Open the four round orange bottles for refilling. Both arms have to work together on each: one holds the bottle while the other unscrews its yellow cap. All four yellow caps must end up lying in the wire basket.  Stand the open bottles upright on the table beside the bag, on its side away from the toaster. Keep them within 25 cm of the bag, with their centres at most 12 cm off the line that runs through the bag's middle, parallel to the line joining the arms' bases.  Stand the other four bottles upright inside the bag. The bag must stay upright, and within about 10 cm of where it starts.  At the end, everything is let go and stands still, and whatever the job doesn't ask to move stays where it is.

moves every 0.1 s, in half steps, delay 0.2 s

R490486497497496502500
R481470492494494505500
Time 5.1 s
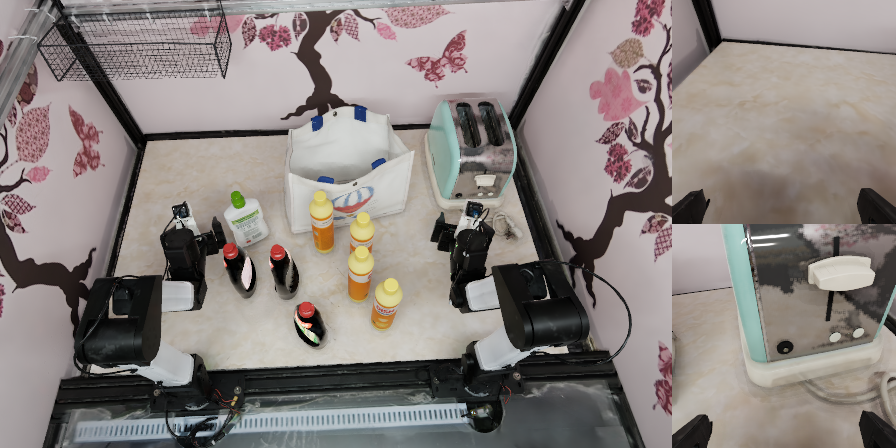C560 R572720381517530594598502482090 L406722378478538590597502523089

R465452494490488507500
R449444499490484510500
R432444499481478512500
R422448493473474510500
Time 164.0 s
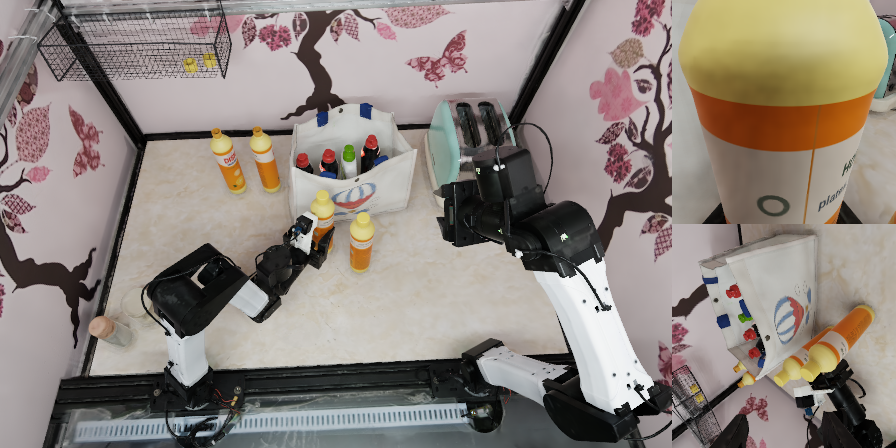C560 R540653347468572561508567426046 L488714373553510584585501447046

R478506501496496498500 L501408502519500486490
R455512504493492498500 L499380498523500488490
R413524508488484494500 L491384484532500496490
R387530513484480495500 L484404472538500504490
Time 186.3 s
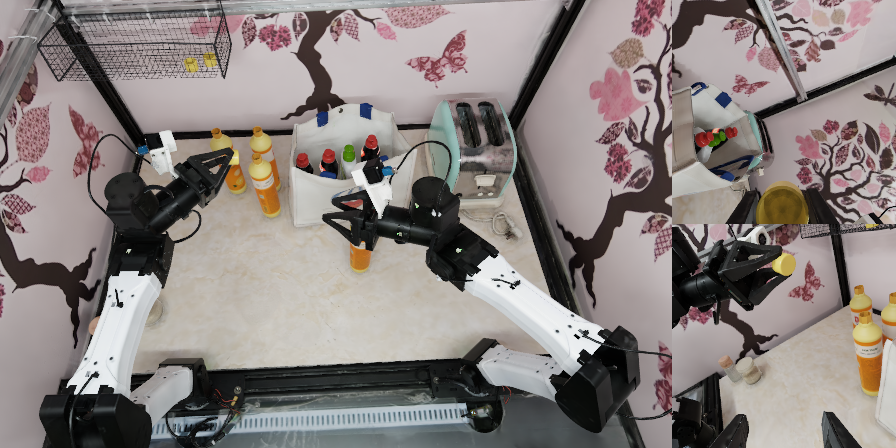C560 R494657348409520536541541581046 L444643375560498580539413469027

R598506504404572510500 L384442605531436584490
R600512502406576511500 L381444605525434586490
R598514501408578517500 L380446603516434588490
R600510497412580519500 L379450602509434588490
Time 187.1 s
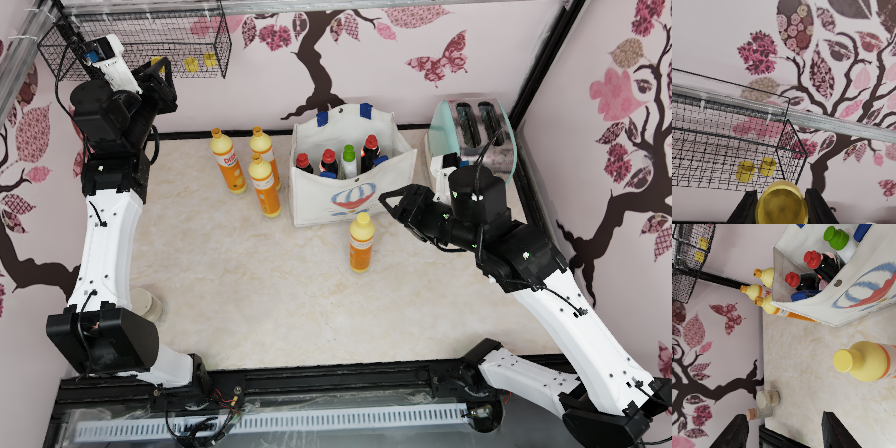C560 R521653348440551562555582486046 L413621409505496600598480494027

R584514492434580525500 L452504566487476530490
R577512489442574523500 L469514556488484517490
R564512489454564519500 L479520546489492508490
R554510489462554516500 L487518540491494504490
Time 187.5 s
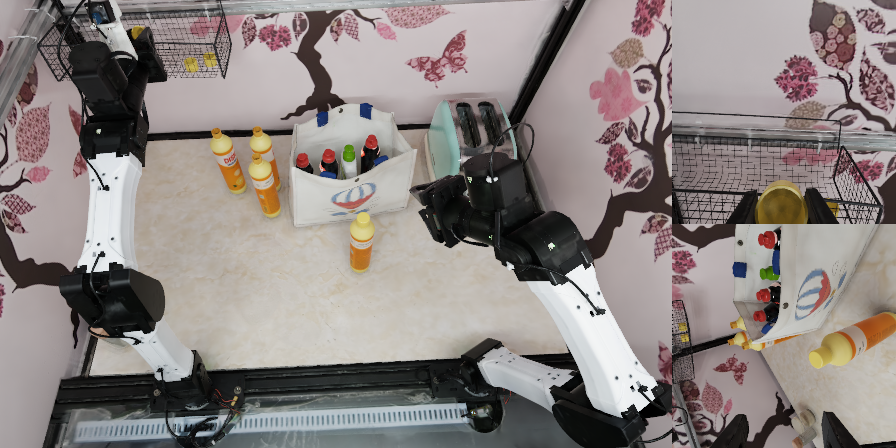C560 R533652348457564564529577443046 L405617422492497600600498508027

R536508491474538509500 L491516537492496503490
R524508492484524505500 L492516536494498502490
R515504494491514502500 L493518538
R510500497494508499500 L496520538
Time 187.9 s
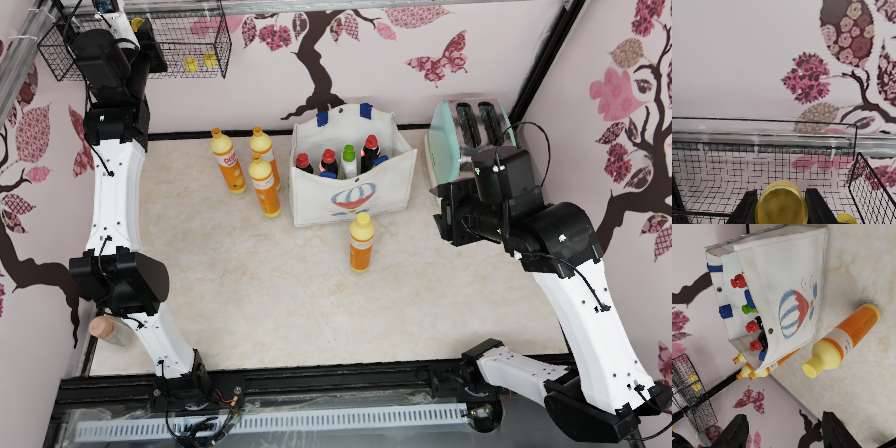C560 R539653347466571562511568428046 L404617428490497599600500510027

R509498498 L496524541
R508496501 L496528541494498499490
R506498501 L498544537489498498490
R506500501 L497556532484498499490
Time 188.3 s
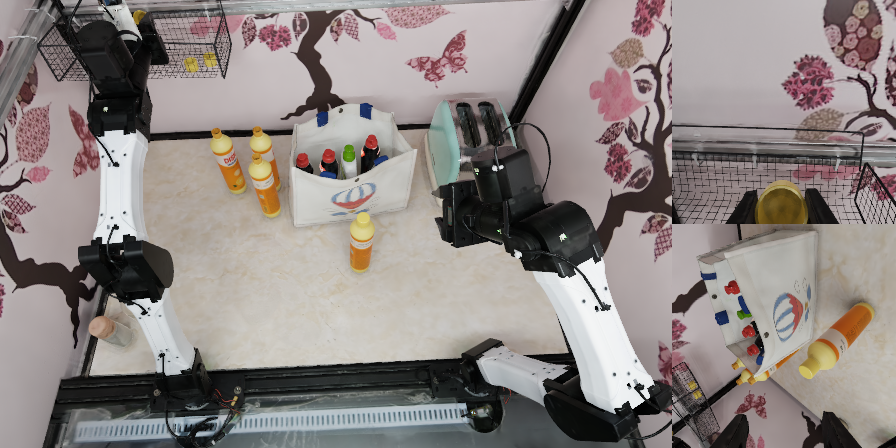C560 R539653347467572561509567426046 L403618434490496599600500510027

L497560522479500498490
L498558514479500498490
L499542506482500499490
L500530503487500500490
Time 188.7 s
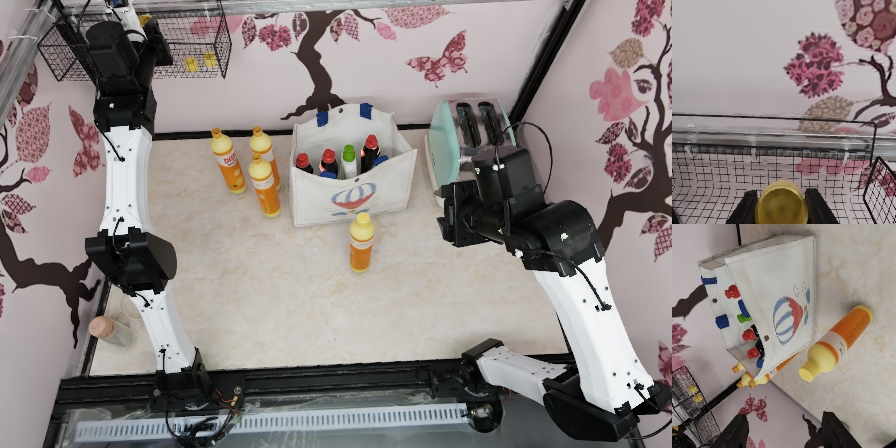C560 R540653347468572561509566426046 L402625437489502599599500511027

L501524504490500500490
L501520504493500500490
L501518504493500500490
L499518506493500500490
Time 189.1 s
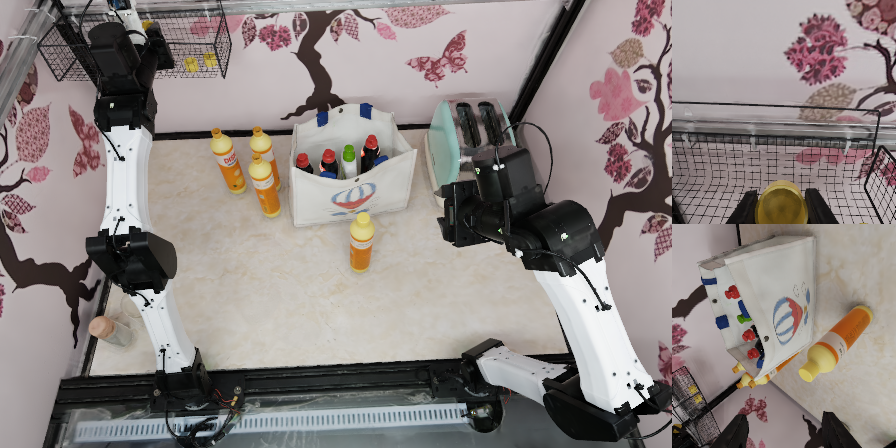C560 R540653347468572561509566426046 L402626437489505599599500511027

L500516503494500499490
L500512503
L501508502
L500506503
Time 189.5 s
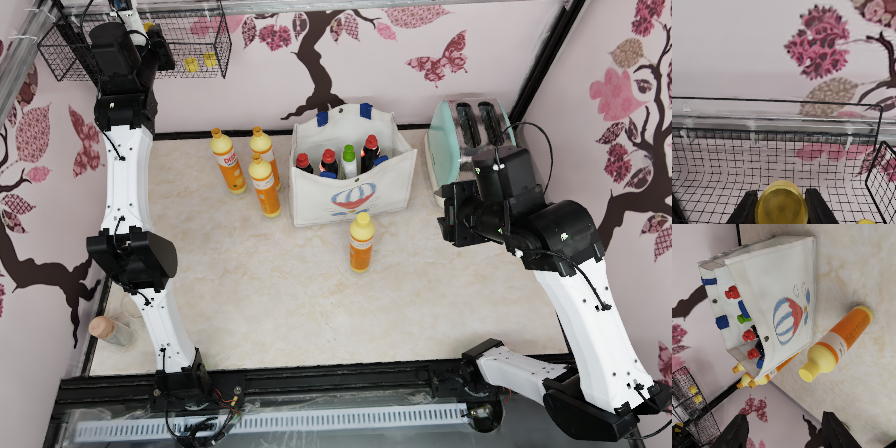C560 R540653347468572561509566426046 L402628438489507599599500511027

L500504503
hold
hold
L500496497
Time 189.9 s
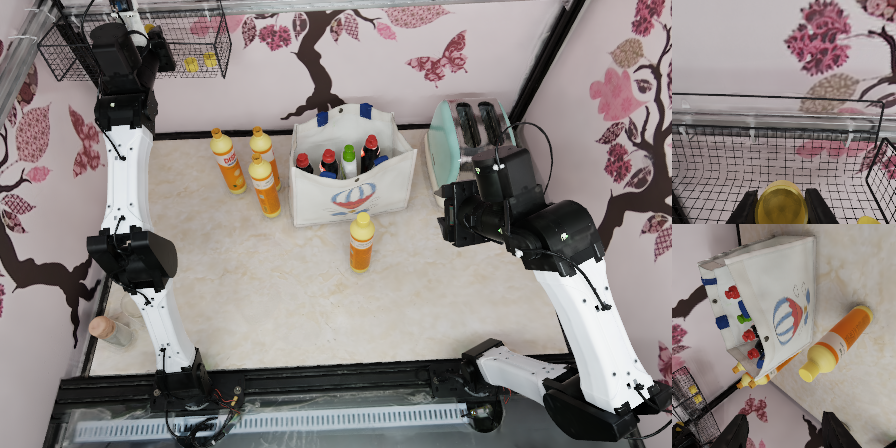C560 R540653347468572561509566426046 L402629438489509599599500511027

L500494497
L500494497
L500494497
L500494497
L500494497501500502517
L500494497501500502517
L500494497501500502516
L500494497
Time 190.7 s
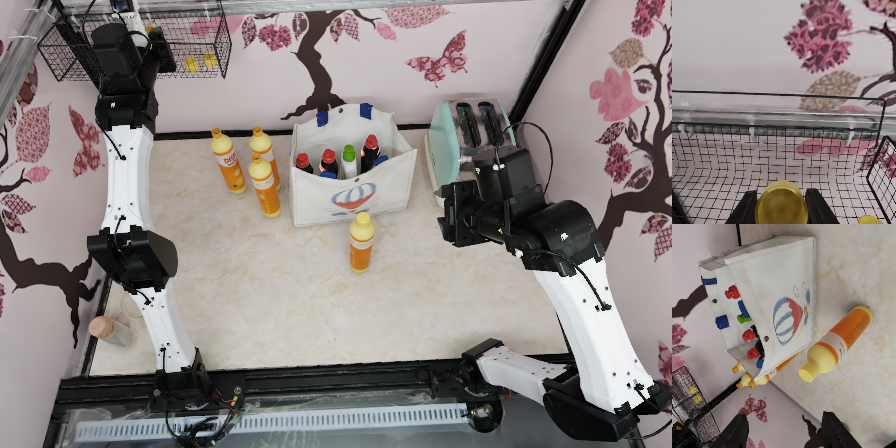C560 R540653347468572561509566426046 L402629438489509599599500511042

L500494497
L500494497
L500494497
L503476480503500500500
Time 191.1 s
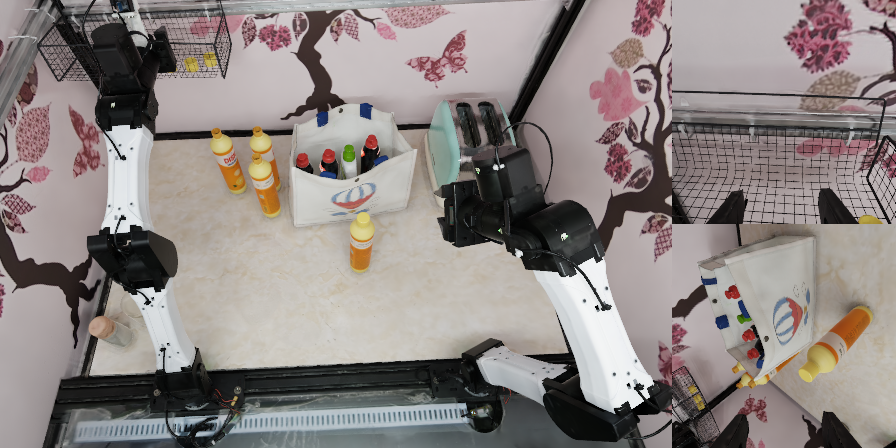C560 R540653347468572561509566426046 L402629438489509599599500511043

L502458463506500501500
L505450454507500500500
L506442445507500500500
L510444447510502500500
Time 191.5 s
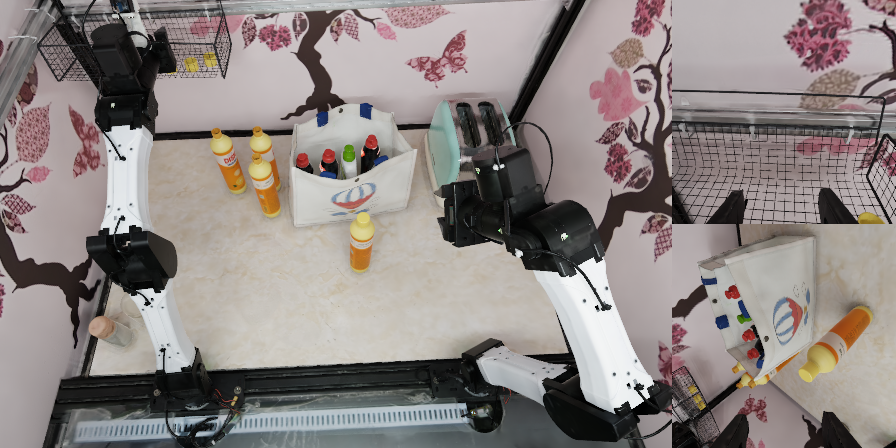C560 R540653347468572561509566426046 L402628436489509599599500511043

L511458452507504500500
L514478459504504499500
L518486464504506499500
L523490465506508501500
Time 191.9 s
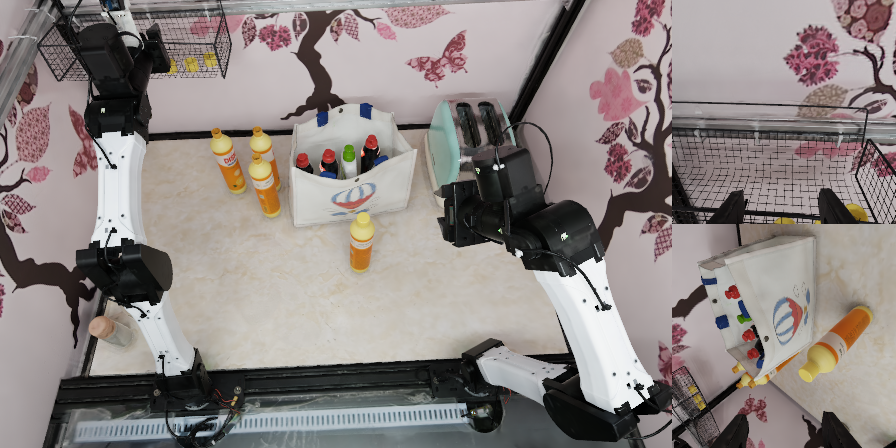C560 R540653347468572561509566426046 L403622429489506599599500511043

L531490464507510500500
L537486459508512501500
L540486457510514500500
L547490449511516502500
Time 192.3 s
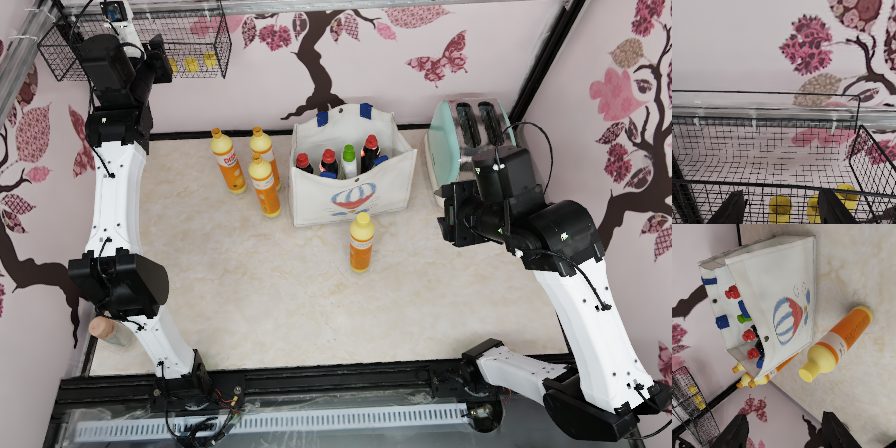C560 R540653347468572561509567426046 L406625424492508599600500508043

L552494443513518500500
L565508433513522500500
L575516426513526500500
L587534419511530502500
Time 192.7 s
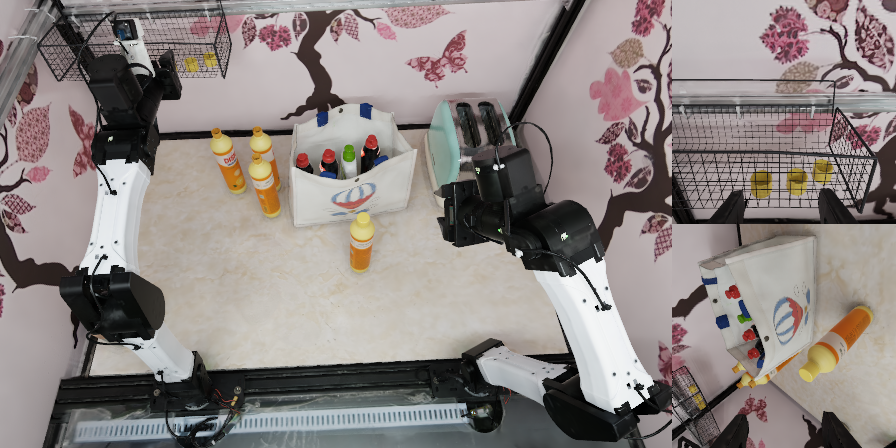C560 R540653347468572561509567426046 L412630416498507600600500502043

L596548415510532500500
L600562417508534501500
L601570418507534500500
L598570421507534500540
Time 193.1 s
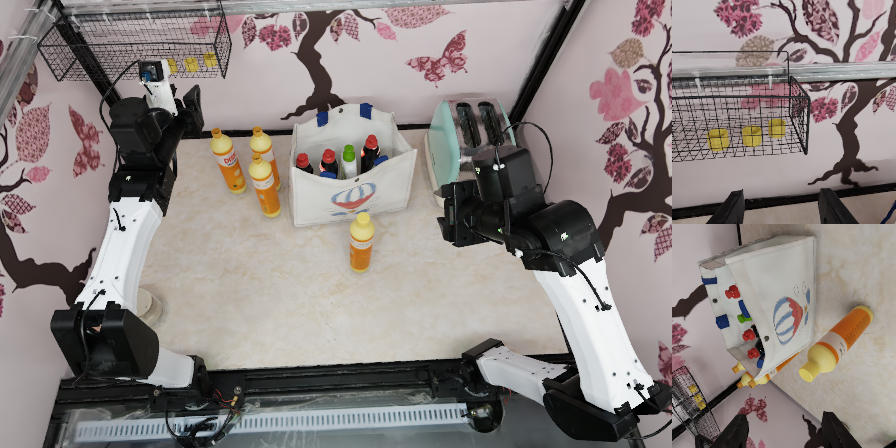C560 R540653347468572561509567426046 L427642402513508599599500487043

L598572421507534500540
L598570421507532500521
L597568422507532500500
L597570422507532500500
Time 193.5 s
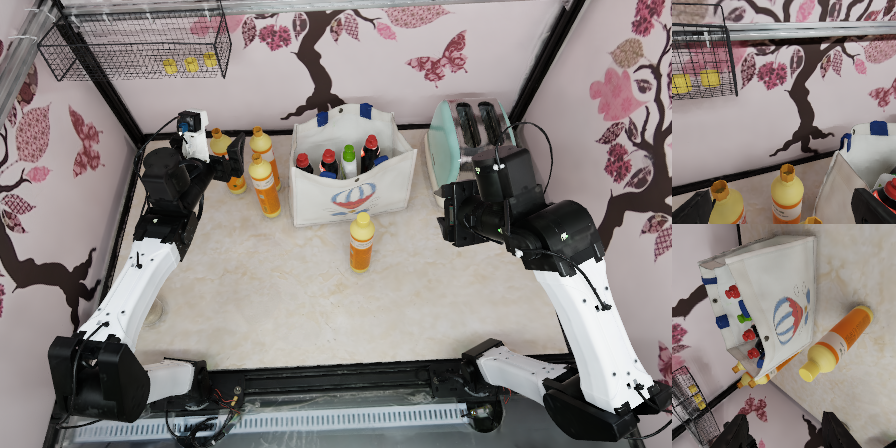C560 R540653347468572561509567426046 L442659389529510595596500470083

L594572422506530498500
L595580423504530499500
L595586426502528499500
L592584423500528500500
